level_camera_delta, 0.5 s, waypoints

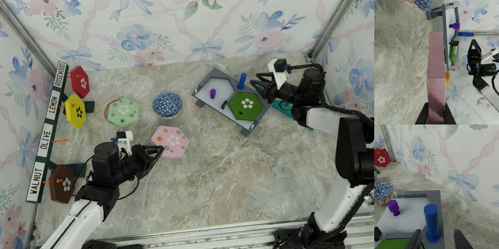R 229 686 538, -76 18 62, 64 2 77, 37. L -102 699 277, 68 41 61, 33 -91 23, 15. Camera 853, -2 88 47, 100 2 0

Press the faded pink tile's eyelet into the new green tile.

R468464436503490501490 L500500500500500500485
